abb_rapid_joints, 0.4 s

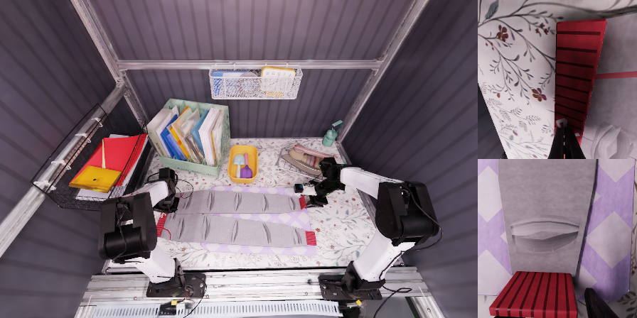R joints 3 107 67 -49 -24 -87, 324 -219 41, -1 41 -91, 100 0 -1, 53. L joints 12 97 52 -38 -22 16, 277 426 28, 2 39 -92, -4 -92 -39, 0. Camera -44 80 798, 63 1 -78, 1 -100 0
T_ROB_R: MoveAbsJ [2.9,107.1,67.1,-48.9,-23.8,-87.2], vmax, fine, tool0;
T_ROB_R: g_MoveTo 52.9;
T_ROB_L: MoveAbsJ [12.0,97.3,52.2,-37.5,-22.3,15.7], vmax, fine, tool0;
T_ROB_L: g_MoveTo 0.0;

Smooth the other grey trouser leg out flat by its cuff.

T_ROB_R: MoveAbsJ [2.8,107.1,67.5,-49.2,-24.3,-87.1], vmax, fine, tool0;
T_ROB_R: g_MoveTo 52.1;
T_ROB_L: MoveAbsJ [11.7,97.6,50.3,-37.3,-21.7,14.7], vmax, fine, tool0;
